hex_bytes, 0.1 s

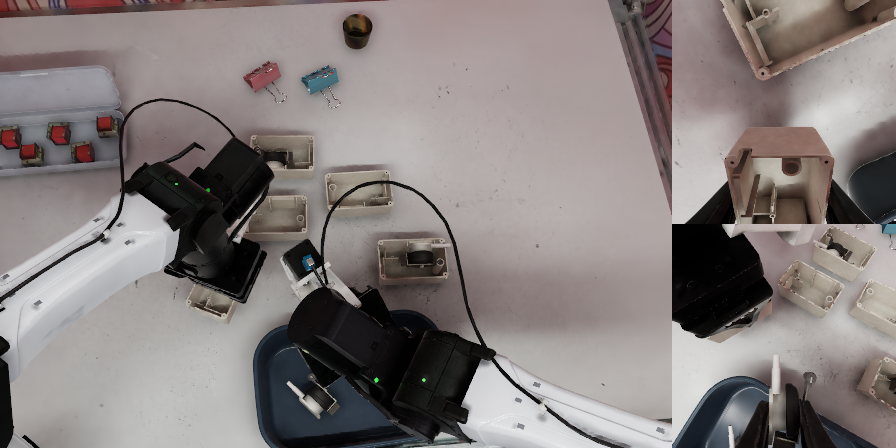R -3 748 193, -38 77 52, 81 1 58, 21. L -124 804 256, 5 100 4, 93 -3 -37, 56. Camera 878, 2 93 38, 100 -2 0

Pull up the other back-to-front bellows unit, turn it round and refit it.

800800800800800800E147FB7CC8298268055B07AB
